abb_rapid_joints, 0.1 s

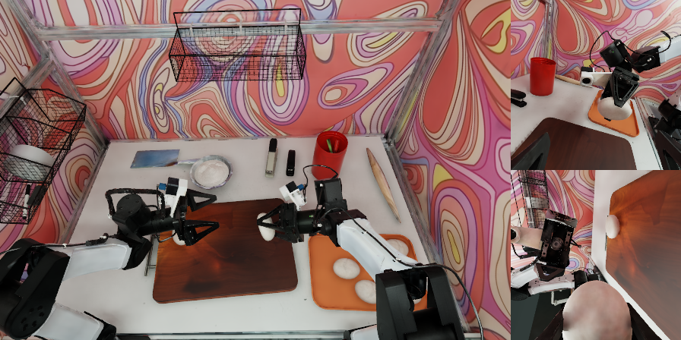R joints 13 83 47 -16 -67 35, 268 -85 174, 4 95 -30, 8 -30 -95, 53. L joints -21 88 30 62 57 -19, 283 48 215, 22 -98 3, -94 -20 28, 98. Camera -100 -99 854, 63 5 -78, 4 -100 -4
T_ROB_R: MoveAbsJ [12.8,83.5,47.2,-15.6,-67.3,35.1], vmax, fine, tool0;
T_ROB_R: g_MoveTo 52.8;
T_ROB_L: MoveAbsJ [-21.0,87.8,29.9,61.9,57.3,-18.7], vmax, fine, tool0;
T_ROB_L: g_MoveTo 98.4;

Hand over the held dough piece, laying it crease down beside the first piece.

T_ROB_R: MoveAbsJ [17.1,83.3,42.4,24.4,-67.5,76.1], vmax, fine, tool0;
T_ROB_R: g_MoveTo 11.7;
T_ROB_L: MoveAbsJ [-23.0,93.9,34.8,78.7,57.6,-27.1], vmax, fine, tool0;
T_ROB_L: g_MoveTo 98.2;
